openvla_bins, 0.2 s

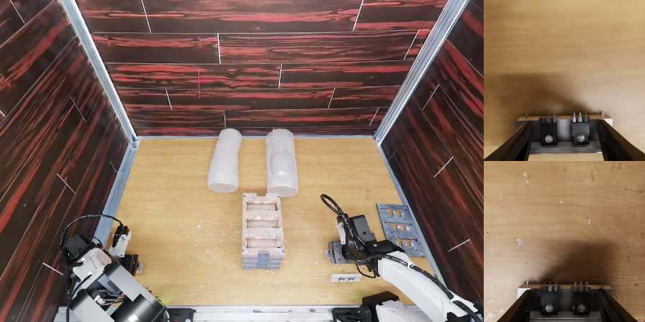R 330 302 867, -2 30 96, 100 -7 4, 62. L -375 339 842, 2 35 94, 100 2 -3, 61. Camera 890, -1 -63 -78

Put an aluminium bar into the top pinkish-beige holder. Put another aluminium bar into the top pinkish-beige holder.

127 128 128 128 127 128 56 128 128 128 128 128 128 177
